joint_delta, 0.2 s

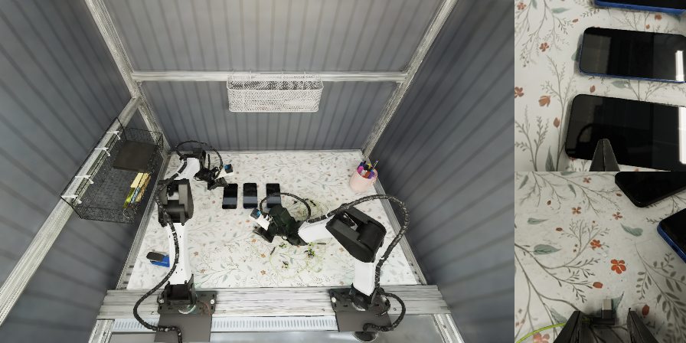R joints 47 112 46 25 -11 -11, 279 54 17, 35 69 -64, 89 -45 0, 40. L joints 1 137 113 -60 40 82, 484 205 57, 8 -63 -77, -99 -12 -1, 0. Camera -117 54 894, 63 0 -77, -1 -100 -1

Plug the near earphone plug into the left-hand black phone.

R499503498504500499501
